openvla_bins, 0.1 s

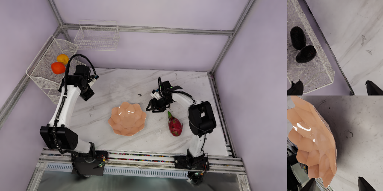R 46 97 988, -67 50 54, 71 25 66, 57. L -367 -27 890, -37 14 92, 68 72 16, 82. Camera 975, 1 -56 -83

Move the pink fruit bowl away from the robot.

128 128 128 127 128 128 153 130 130 125 142 138 109 239
